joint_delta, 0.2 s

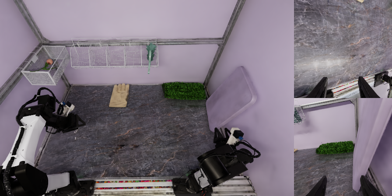R joints -70 81 10 69 -72 7, 235 -479 165, 100 3 -3, 2 -99 -14, 57. L joints 13 74 71 -75 29 -1, 253 277 212, 27 -44 -86, 11 -87 48, 49. Camera -127 -72 895, 63 -1 -77, -2 -100 0

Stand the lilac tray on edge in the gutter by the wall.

R504494491498511500501 L500500500500500500501
